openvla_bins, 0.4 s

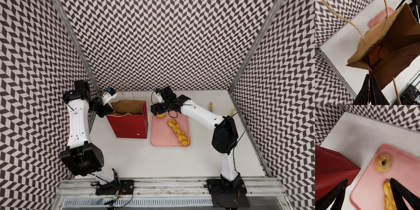R 4 21 891, -44 14 89, 83 -31 46, 93. L -257 27 766, 38 19 90, 73 54 -42, 2. Camera 879, -1 -63 -78

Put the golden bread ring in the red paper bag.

136 134 160 109 159 149 255 128 128 128 128 128 128 2
